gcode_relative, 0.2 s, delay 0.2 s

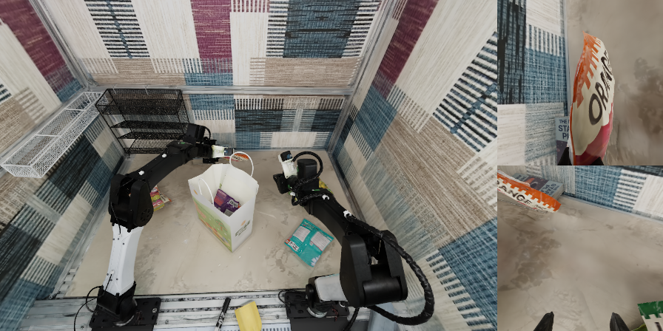R 410 -223 181, 79 32 -52, 38 -93 0, 41. L 558 17 170, 52 -58 -62, -73 7 -68, 11. Camera -109 -69 807, 68 -3 -73, -4 -100 1

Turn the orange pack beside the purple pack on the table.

T1 G91 G1 X0.0 Y0.0 Z0.0 A0.0 B0.0 C0.0 S41.8
T2 G91 G1 X4.0 Y-23.6 Z-9.4 A-2.8 B-7.1 C-8.8 S8.3
